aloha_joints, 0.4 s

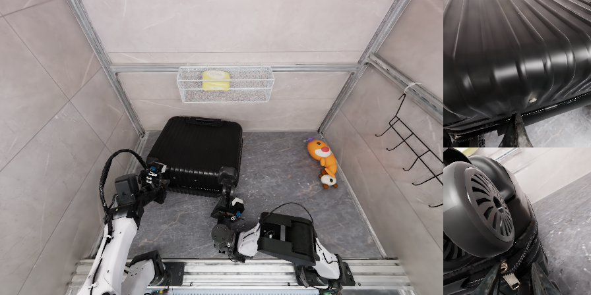R joints 76 129 53 72 84 32, 256 41 106, 99 -14 -1, -12 -87 -47, 35. L joints 15 55 31 -17 33 25, 296 290 168, 75 -36 -55, -42 -91 2, 0. Camera -48 63 802, 64 0 -77, 0 -100 0
[0.270, 0.957, 0.550, -0.303, 0.576, 0.436, 0.00, 1.331, 2.256, 0.926, 1.264, 1.463, 0.554, 0.37]

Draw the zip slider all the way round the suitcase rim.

[0.270, 0.957, 0.550, -0.303, 0.576, 0.436, 0.00, 1.315, 2.274, 0.967, 1.217, 1.415, 0.567, 0.17]
